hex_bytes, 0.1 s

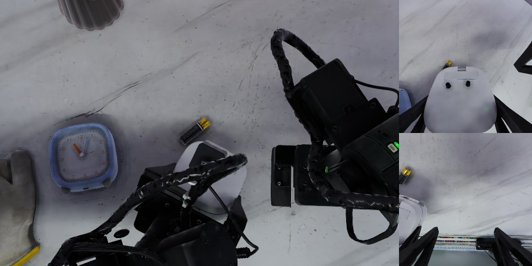R 153 642 59, -1 100 0, 100 1 -4, 94. L 2 670 55, 33 73 59, 89 -3 -46, 91. Camera 753, 0 98 19, 100 0 0

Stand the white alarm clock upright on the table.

8008008008008008000007BF7F17BB81D6BE79D2C9
